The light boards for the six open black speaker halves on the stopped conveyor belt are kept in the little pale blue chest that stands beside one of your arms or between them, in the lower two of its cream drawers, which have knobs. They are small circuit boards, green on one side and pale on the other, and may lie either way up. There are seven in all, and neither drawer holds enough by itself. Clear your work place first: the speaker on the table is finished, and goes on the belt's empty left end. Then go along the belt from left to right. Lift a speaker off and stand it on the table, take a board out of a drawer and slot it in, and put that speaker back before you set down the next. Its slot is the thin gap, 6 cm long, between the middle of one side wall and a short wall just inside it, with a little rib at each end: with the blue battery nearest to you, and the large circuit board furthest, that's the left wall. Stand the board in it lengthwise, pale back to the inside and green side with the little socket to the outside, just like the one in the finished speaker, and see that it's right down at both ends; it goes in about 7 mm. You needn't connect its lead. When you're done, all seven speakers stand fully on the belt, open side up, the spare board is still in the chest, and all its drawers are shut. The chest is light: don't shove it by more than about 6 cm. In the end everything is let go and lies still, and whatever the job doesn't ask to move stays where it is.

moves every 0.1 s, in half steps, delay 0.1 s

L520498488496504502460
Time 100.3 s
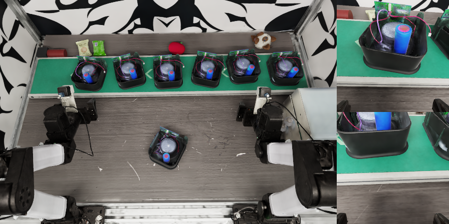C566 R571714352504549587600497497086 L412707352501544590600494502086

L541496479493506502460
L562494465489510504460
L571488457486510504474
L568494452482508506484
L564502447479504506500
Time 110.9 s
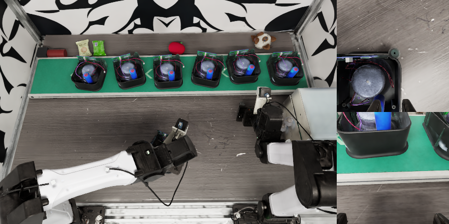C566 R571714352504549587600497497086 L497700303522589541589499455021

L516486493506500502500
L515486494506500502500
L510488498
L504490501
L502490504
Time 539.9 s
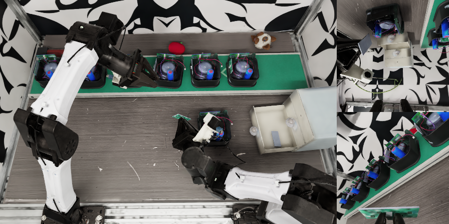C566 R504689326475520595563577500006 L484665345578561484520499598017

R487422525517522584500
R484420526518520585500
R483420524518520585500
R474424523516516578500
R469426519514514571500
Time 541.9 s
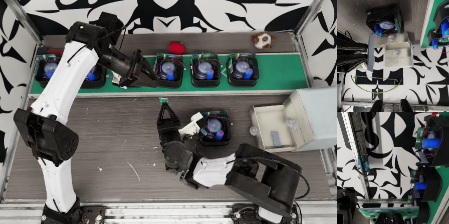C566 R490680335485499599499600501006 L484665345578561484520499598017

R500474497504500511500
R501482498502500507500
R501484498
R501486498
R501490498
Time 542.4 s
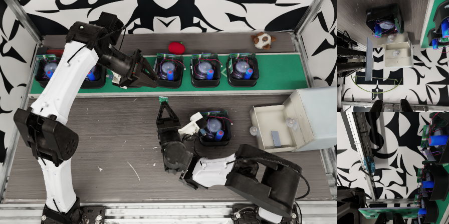C566 R490678334485496599494600503006 L484665345578561484520499598017

R501494498
hold
hold
hold
L499500492
L496502483500500497500
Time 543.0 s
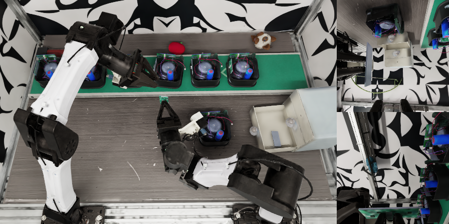C566 R490677334485496599492600503006 L484665345578561484520499598017

L493502474501498496500
L490484471505498494500
L493466474512498492500
L495460481513496490500
L494470485509496492500
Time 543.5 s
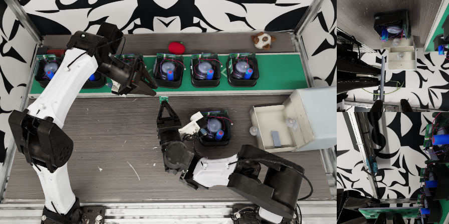C566 R490676334485496599492600503006 L482669340578560482520502598017

L493476486508496494500
L495478488507496495500
L493478484507496495500
L493474489507496495500
L495472493507498495500
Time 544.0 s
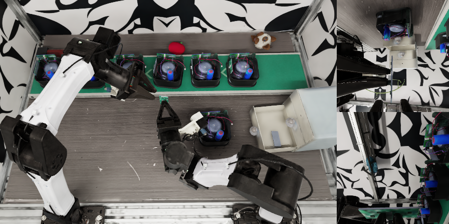C566 R490677334485496599492600503006 L482670337579559483519501598017

L497474497507498495500
L497476497505498497500
L494476498505498497500
L495476496505498497500
L495478496505498497500
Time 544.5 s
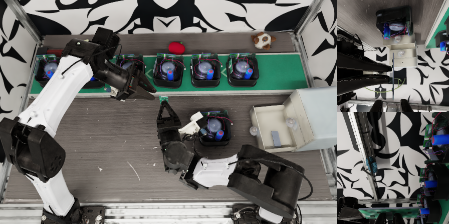C566 R490677334485496599493600503006 L482669336580558484519500598017

L496484499
L497496500
L497504503
L499506502
L500504500
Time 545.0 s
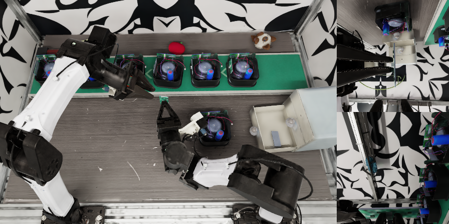C566 R490677334485496599493600503006 L481666336581557486519498598017

L502504501
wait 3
L502504501499500502507
L504506501499500502507
L507508501
L512510502
L517514498
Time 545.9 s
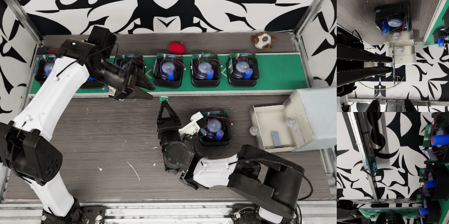C566 R490677334485496599493600503006 L481666336581557486518498598023

L520518498
L517516498
L518512500
L517512501
L518514500
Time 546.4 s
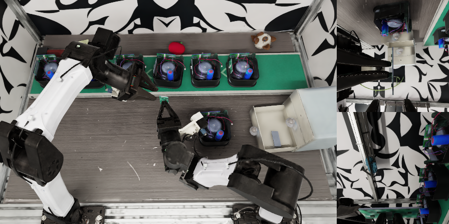C566 R490677334485496599493600503006 L483668336581557486517499598023

L516514500
L514512501
L514514501
L511514499
L508512499
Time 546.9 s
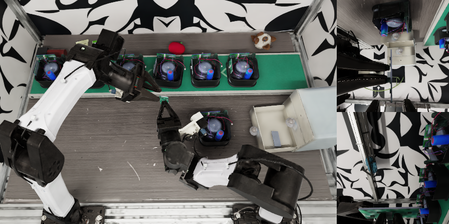C566 R490677334485496599493600503006 L486669336581557486517499598023

L504506501
L503506500
L503506500
L503506500
L503506500
L500504500
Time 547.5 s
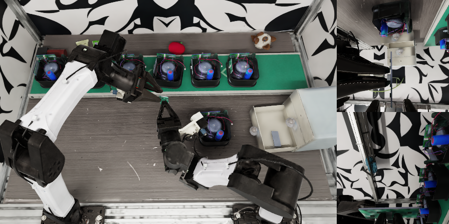C566 R490677334485496599493600503006 L486670336581557486518499598023

hold
hold
hold
hold
L500500500500500500477
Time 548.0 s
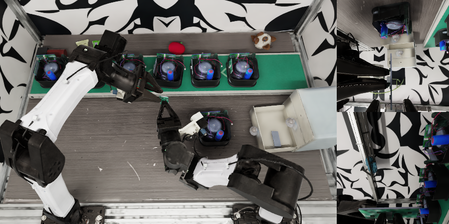C566 R490677334485496599493600503006 L486670336580558486518499598023

L500500500500500500477
L500500500500500500492
hold
hold
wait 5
R500500500500500500514
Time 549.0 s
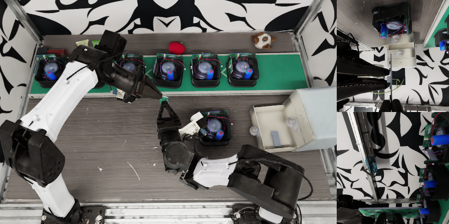C566 R490677334485496599493600503006 L486670336580558486518499598001

R500500500500500500512
R500498500500500500507
hold
hold
hold
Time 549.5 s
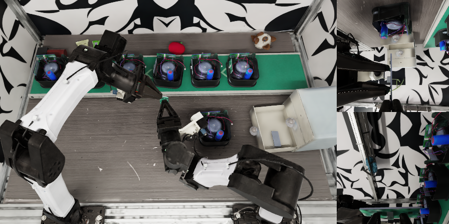C566 R490677334485496599493600503017 L486670336580558486518499598001

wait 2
R503502487
R504502473
R514504457498500496500 L506504499505506504500
R525504451496498492500 L511508496509510508500
R546504463490496481500 L519516492519520515500
R561510480484494472500 L526524493525526520500
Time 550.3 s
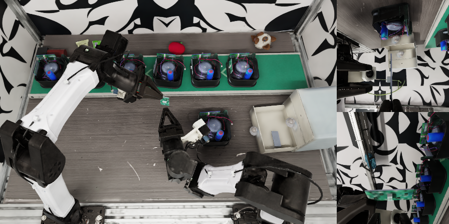C566 R492677327482498598496600501017 L487671335579560486520496598001

R568518493479490462500 L529532493530530527500
R565532499473486454500 L526538493530532530500
R564548501468484448500 L524538493532532531500
R561558498466480444500 L521538494533534532500
R562566494463478441500 L518540494533534535500
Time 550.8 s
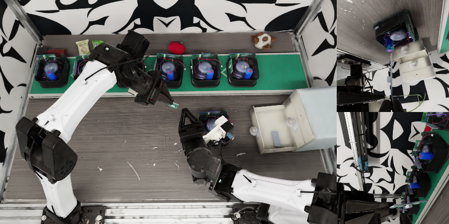C566 R507673325478510597512599492017 L495675333567573484540483590001

R563570492463478438500 L519540495533534535500
R563568489463476438500 L518540497533534535500
R563564489463476438500 L517540496533534535500
R563554489463474441500 L515540497535534534500
R561540488465474445500 L516538500535534534500
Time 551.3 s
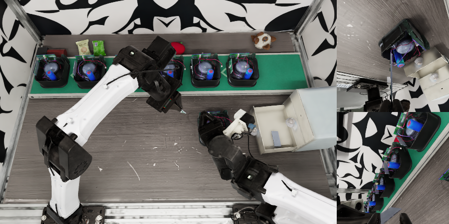C566 R522680325477535591542588477017 L502680330548587488562475574001

R560530487465474448500 L516538503535532534500
R558528486467472449500 L517538504536532535500
R561528485467472449500 L517538504536534535500
R563526487467472449500 L519536505536534535500
R561522485468472451500 L518534507536534535500
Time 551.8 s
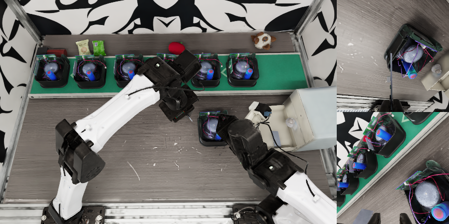C566 R537684324483559579568565466017 L508686327531595498581475553001

R561518485468472453500 L516534508538532536500
R563520487468472453500 L516534508538534536500
R566522489467472452500 L516534508538534536500
R564518491468472453500 L517532511538534536500
R566516492468472453500 L517532511539534534500
